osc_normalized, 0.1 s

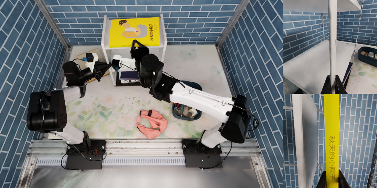R 355 31 400, 97 26 4, -6 6 100, 15. L 386 182 227, 50 -87 -1, -87 -50 0, 7. Camera -110 9 845, 46 0 -89, -1 -100 0

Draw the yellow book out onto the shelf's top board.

[0.024, 0.007, -0.087, -0.022, 0.038, 0.001, 1.00, 0.006, 0.002, -0.012, -0.011, 0.029, 0.014, 1.00]
